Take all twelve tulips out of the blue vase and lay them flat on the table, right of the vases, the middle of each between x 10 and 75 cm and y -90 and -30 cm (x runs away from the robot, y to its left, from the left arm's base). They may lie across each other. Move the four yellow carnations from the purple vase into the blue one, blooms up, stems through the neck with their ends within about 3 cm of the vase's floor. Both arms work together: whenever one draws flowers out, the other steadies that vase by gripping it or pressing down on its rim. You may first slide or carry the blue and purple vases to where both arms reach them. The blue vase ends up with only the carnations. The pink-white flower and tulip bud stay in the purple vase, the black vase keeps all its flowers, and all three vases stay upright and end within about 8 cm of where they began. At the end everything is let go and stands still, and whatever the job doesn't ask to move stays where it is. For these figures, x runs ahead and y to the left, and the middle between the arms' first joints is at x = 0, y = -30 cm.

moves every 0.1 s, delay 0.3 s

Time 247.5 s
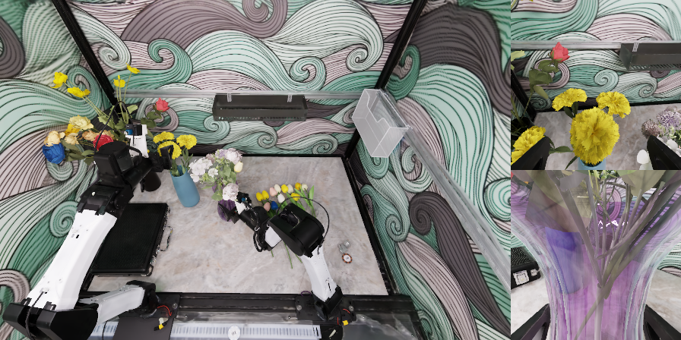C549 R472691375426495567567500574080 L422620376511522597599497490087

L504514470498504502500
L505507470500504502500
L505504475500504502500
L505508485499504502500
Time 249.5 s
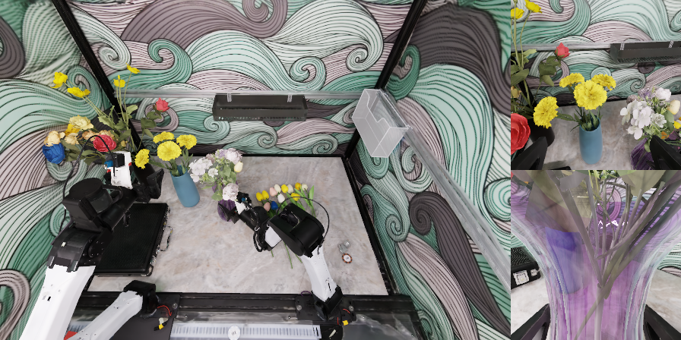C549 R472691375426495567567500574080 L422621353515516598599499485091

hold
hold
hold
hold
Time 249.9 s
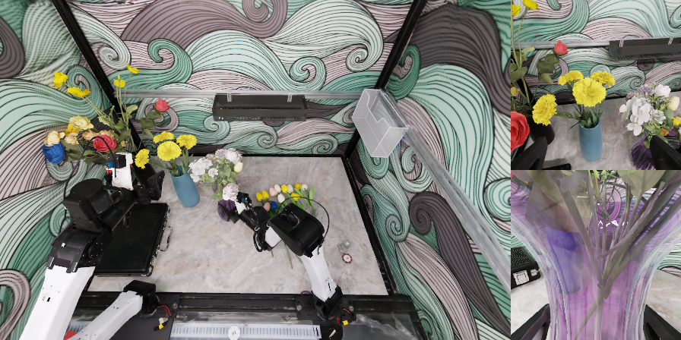C549 R472691375426495567567500574080 L422622353516518597599500484091

R500491500
R500481500
R501477511500504500490
R502475522501507501490
R503475534503512502490
R505476542505515503490
R510477549506519503490
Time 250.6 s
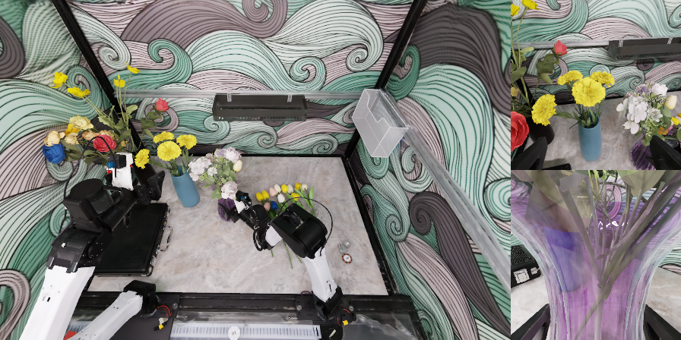C549 R471690375426499568568500574080 L422622353516518597599500484091

R513477553508520503490
R515477554508521503490
R515477553508522503490
R512478551508521503490
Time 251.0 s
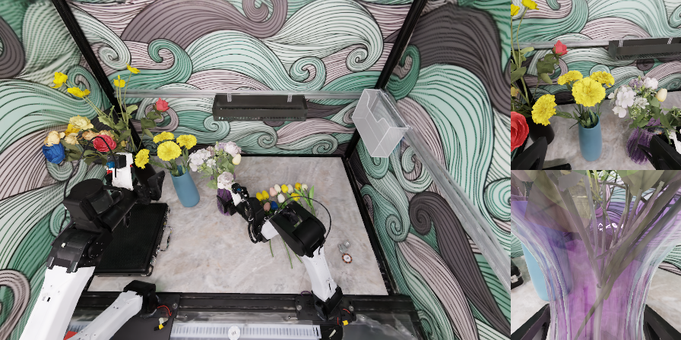C549 R470690385433503574574501567080 L422622353516518597599500484091

R508478550508520502490
R500478544508516502490
R493479539508513502490
R486479529508509501490
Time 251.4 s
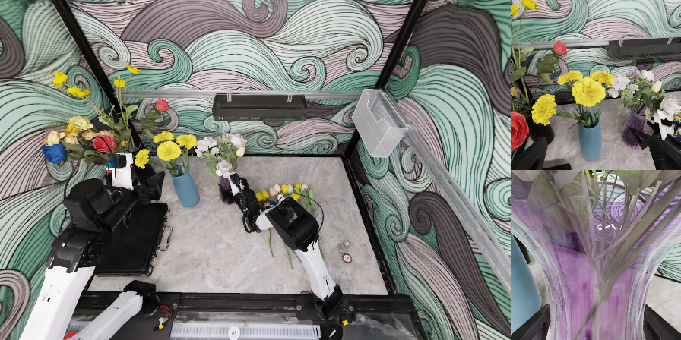C549 R471690399447503585585501553080 L422622353516518597599500484091

R479479521508506501490
R475480515507503501490
R469480510507501502490
R466481508507499502490
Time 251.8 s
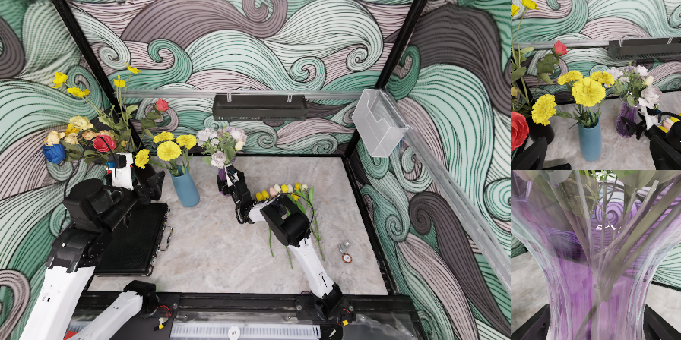C549 R468690411456502590590500544080 L422622353516518597599500484091

R465481507507498502490
R464482506506497502490
R464482506506497502490
R466482505506497502490
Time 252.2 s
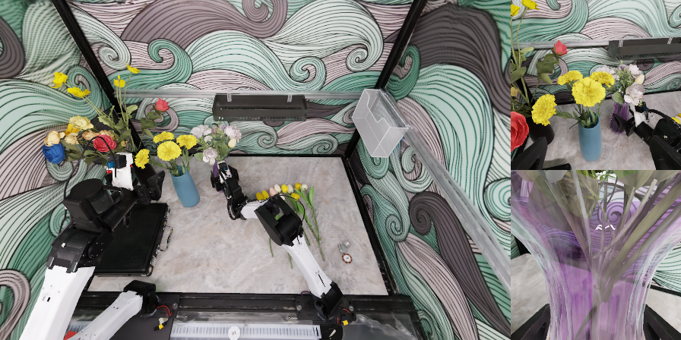C549 R460690415459501591591499541080 L422622353516518597599500484091

R467483504506497502490
R477483501506497502490
R486483499506498502490
R492487497506498502490
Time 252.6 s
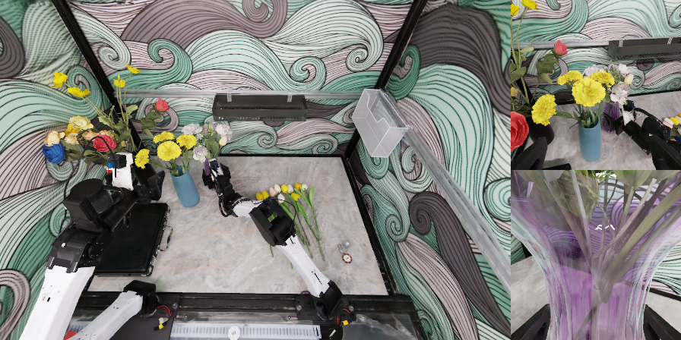C549 R450690418457501590590499543080 L422622353516518597599500484091

R494490497506499502490
R493494497506499502490
R494497498506499502490
R494500498506498502490
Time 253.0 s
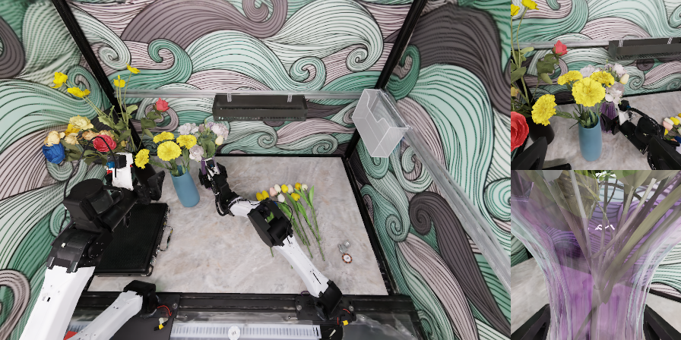C549 R447690419456501590590499544080 L422622353516518597599500484091

R494503498505498502490
R494503498504498501490
R494502497503498500490
R494502497503498500490
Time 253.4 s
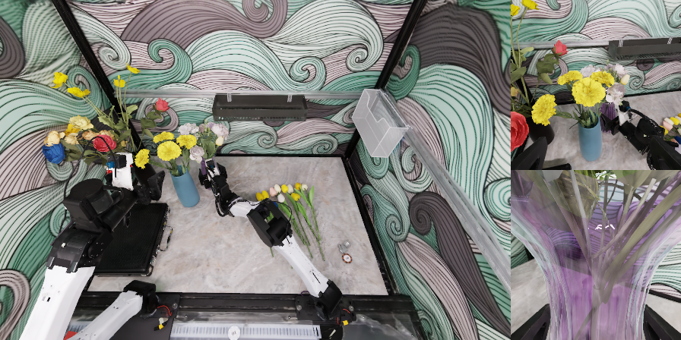C549 R447691419456499590590499544080 L422622353516518597599500484091

R494502498503498500490
R494502498503498500490
R494502498503498500490
R495502497502498500515
R496501498501499499515
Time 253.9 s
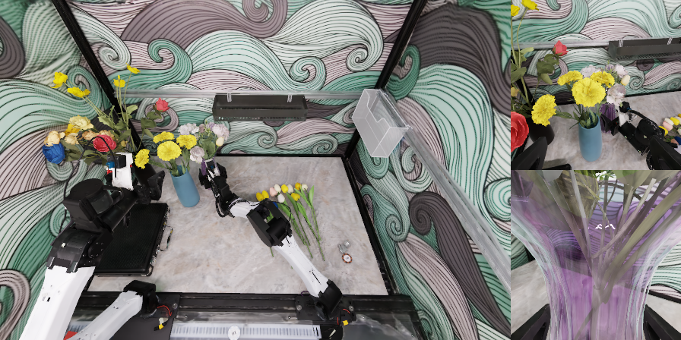C549 R446691419456497590590500544080 L422622353516517597599500484091

R496501498501499499512
R500497500
R502490501
R501486501502500503500
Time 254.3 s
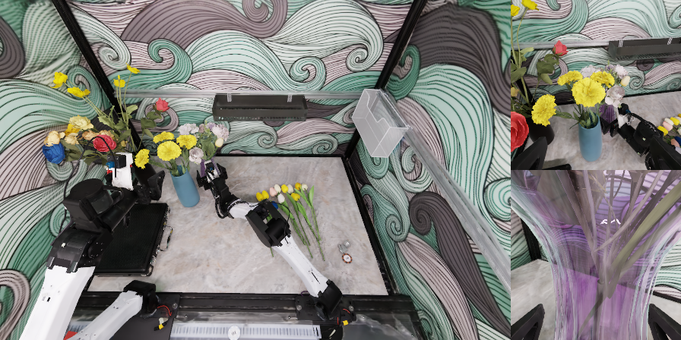C549 R445693418455497589589499545093 L422622353516517597599500484091

R507485491502500503500
R512484480502500503500
R519482469502499503500
R522465463505499505500
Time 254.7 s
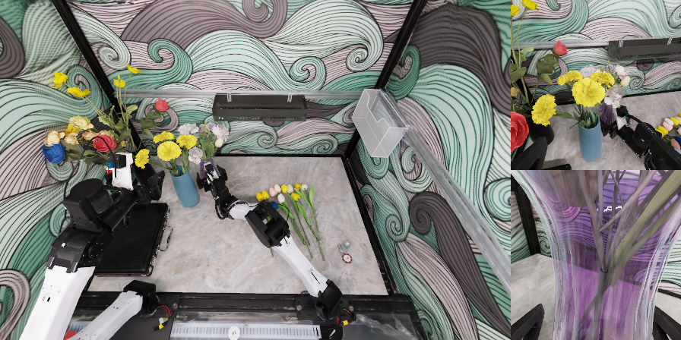C549 R445695418455499589589497545093 L422622353516517597599500484091

R524445463508496509500
R527436466510494511500
R522440475510495511500
R520448478509494510500
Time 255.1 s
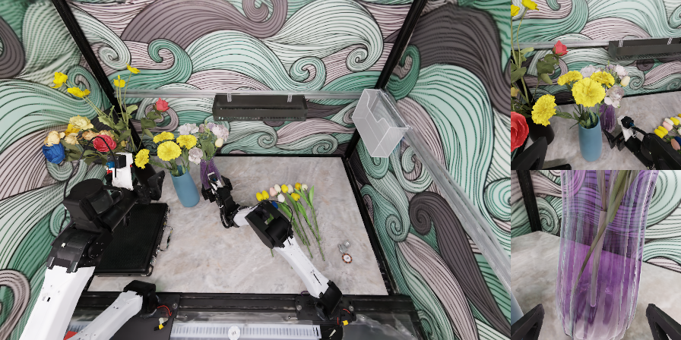C549 R451705408453509588588494547093 L422622353516517597599500484091

R521457482508495509500
R523464483506495508500
R521463486506496508500
R517461490506497508500
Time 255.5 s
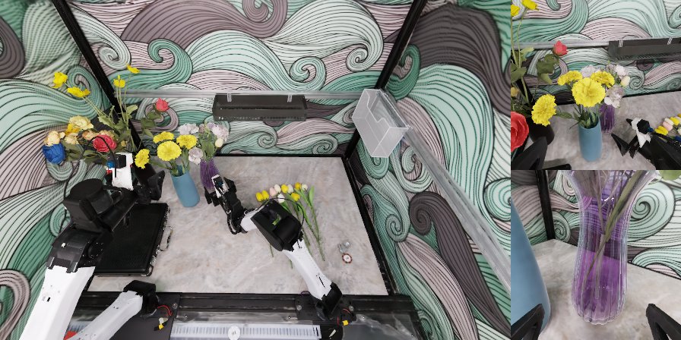C549 R456697398446504584584496554093 L422622353516517597599500484091

R514461491506497508500
R513463493506498508500
R513467493505498507500
R513469494505499507500
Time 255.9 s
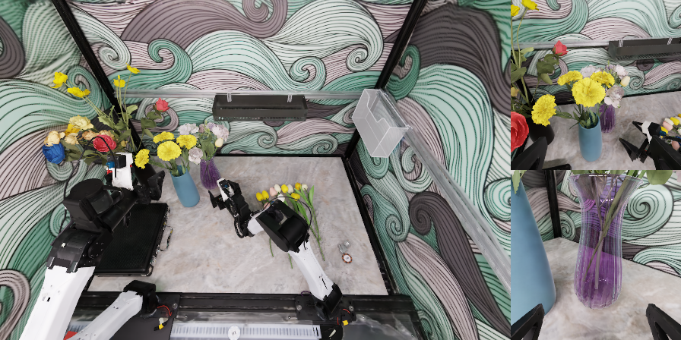C549 R461695393442504581581496558093 L422622353516517597599500484091

R513469494505499507500
R514468494505499507500
R512468496505500507500
R510468498505501507500
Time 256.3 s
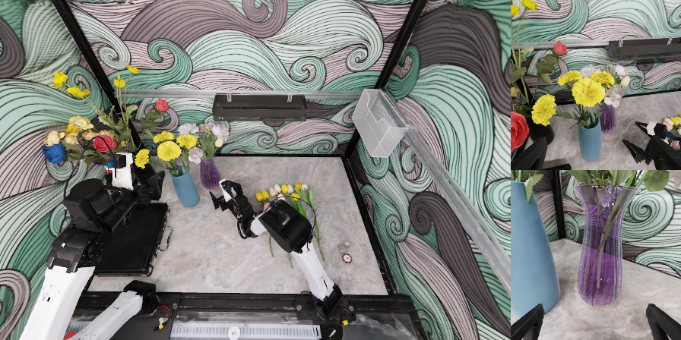C549 R463694391439503580579497561093 L422622353516517597599500484091

R508469499505501506500
R508471500505501506500
R508471500505502506500
R509472500505502506500
